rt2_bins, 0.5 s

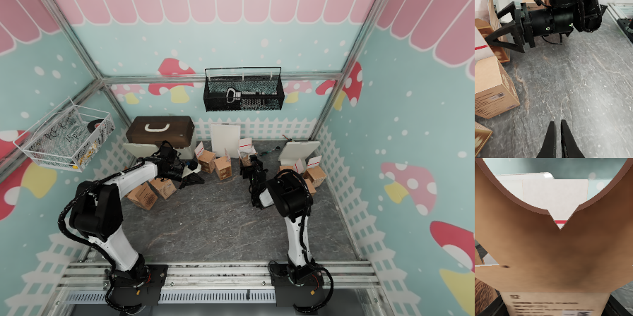R 494 -134 101, 97 23 -4, 23 -97 0, 73. L 349 91 130, -1 -86 -51, -100 0 2, 3. Camera -55 -76 795, 63 0 -77, 0 -100 0

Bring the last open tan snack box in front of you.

0 101 120 132 129 124 117 85 128 128 128 128 128 128 247
